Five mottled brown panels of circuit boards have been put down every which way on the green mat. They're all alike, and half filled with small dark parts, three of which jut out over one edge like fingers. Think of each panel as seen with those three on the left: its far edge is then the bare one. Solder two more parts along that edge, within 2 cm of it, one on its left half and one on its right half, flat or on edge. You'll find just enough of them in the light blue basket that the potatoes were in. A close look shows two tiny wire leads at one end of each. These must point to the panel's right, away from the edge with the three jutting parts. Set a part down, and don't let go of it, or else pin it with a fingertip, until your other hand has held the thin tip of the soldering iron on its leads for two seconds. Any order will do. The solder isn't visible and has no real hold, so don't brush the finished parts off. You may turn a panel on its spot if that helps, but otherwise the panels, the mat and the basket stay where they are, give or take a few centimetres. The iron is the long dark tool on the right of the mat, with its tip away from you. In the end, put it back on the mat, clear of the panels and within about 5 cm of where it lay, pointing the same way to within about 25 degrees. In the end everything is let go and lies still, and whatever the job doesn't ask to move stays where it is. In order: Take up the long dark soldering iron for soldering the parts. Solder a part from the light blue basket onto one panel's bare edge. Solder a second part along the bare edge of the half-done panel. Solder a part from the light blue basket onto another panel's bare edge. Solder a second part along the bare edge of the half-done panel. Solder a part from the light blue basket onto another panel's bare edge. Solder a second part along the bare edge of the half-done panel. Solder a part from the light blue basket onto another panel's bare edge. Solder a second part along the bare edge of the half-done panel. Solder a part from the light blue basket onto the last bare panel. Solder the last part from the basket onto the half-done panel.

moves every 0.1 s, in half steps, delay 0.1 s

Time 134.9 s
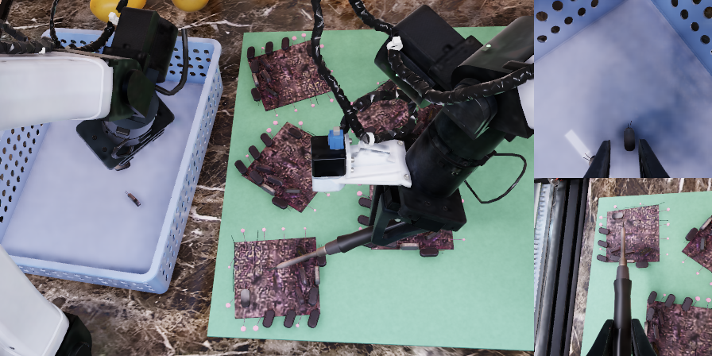C560 R506662319451585481499521598015 L425680368463586534573504569026

L502494502
L502496500
hold
hold
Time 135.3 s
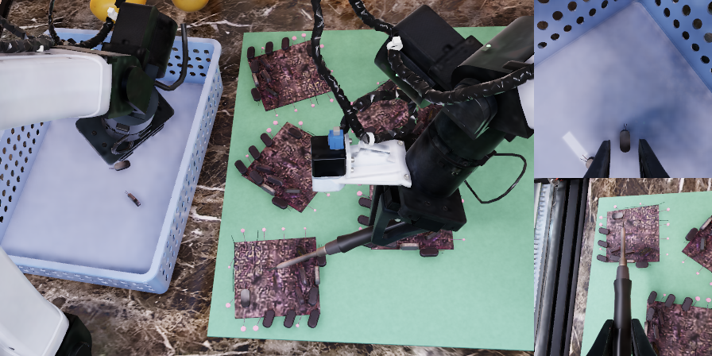C560 R506662319451585481499521598015 L425679368463586536573502569026

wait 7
L504508498
L504514496498498498500
L504524496
L504534496
L504536496
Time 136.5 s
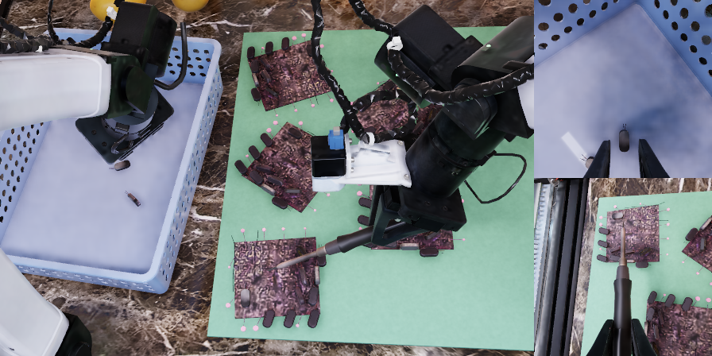C560 R506662319451585481499521598015 L425679369464586536572502569026

L501538492
L501532490
L501528490
L501526490
